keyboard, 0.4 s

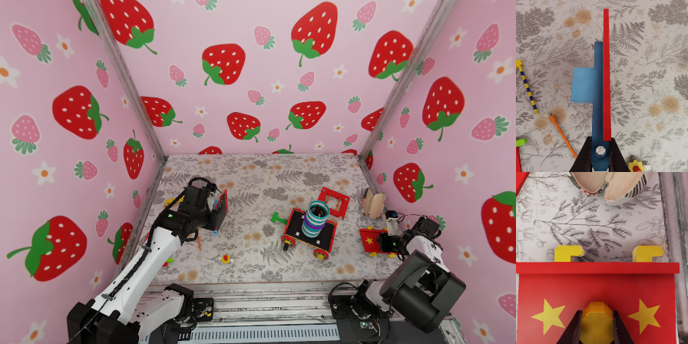R 513 807 360, 4 87 50, 100 -1 -6, 26. L -160 684 397, 15 81 57, 96 0 -27, 14. Camera 863, 1 74 67, 100 -1 0

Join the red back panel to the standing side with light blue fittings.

R> x26 L> d13 f6 w7 i2 q6 x14
